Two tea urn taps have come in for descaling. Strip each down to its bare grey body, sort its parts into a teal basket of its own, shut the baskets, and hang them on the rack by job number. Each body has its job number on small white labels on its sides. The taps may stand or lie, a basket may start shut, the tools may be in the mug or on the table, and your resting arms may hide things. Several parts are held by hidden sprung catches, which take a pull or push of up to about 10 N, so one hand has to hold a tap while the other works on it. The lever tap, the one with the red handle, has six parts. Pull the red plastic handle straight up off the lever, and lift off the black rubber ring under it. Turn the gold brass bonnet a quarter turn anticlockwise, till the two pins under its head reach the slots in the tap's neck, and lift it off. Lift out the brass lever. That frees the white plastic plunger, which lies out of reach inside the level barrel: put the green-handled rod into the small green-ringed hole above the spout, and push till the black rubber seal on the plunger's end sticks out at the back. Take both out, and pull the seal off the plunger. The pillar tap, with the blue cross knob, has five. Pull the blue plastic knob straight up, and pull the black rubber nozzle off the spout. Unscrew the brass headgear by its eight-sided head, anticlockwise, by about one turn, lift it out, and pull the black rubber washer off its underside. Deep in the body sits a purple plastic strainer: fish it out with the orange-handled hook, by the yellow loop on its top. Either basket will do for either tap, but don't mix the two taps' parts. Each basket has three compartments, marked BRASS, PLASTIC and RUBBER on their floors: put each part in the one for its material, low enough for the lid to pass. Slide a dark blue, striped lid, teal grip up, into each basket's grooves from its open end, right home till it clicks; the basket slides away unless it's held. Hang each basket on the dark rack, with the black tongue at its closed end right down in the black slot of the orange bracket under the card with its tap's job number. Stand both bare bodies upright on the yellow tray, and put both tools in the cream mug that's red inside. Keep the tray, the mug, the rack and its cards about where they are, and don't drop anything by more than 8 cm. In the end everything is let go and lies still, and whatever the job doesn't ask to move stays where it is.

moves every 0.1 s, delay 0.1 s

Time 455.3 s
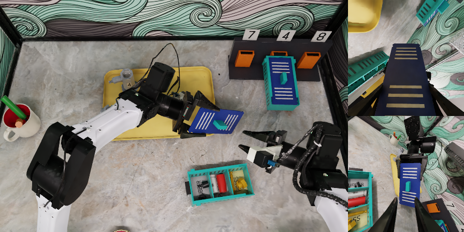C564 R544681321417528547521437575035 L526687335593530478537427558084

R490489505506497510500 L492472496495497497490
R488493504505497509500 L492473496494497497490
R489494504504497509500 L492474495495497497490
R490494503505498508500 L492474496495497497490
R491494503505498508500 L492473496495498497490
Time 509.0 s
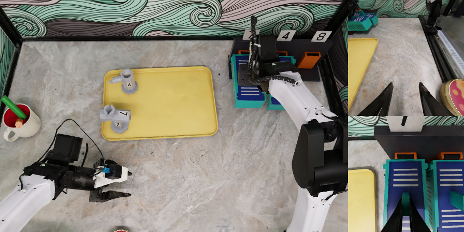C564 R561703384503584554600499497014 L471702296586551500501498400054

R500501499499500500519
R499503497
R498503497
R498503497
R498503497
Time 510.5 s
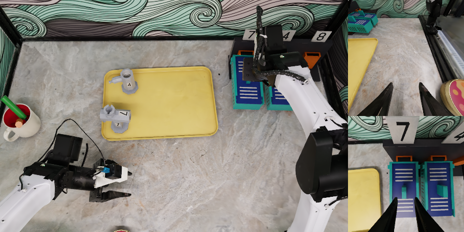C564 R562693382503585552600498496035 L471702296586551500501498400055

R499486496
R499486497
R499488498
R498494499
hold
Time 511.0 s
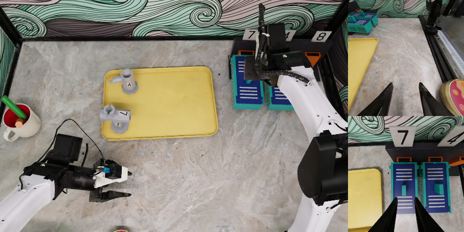C564 R562689381503584554600499496035 L471702296586551500501498400055

R498504499
R499505499
R499505499
R499504499
R499504499
R499504499
R499504500
R500504500
R500503500
R500503500
R500502500
R500502501
R500502501
R500502501
R500502501
R500502501
hold
R500502501
R500502501
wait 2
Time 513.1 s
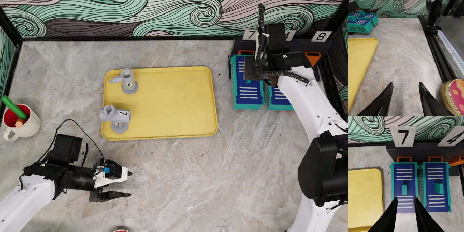C564 R561690380503584554600499496035 L471702296586551500501498400055

hold
hold
hold
hold
hold
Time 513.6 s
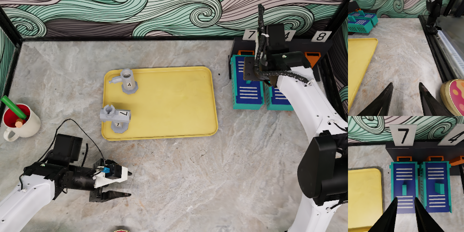C564 R561690380503584554600499496035 L471702296586551500501498400055

done
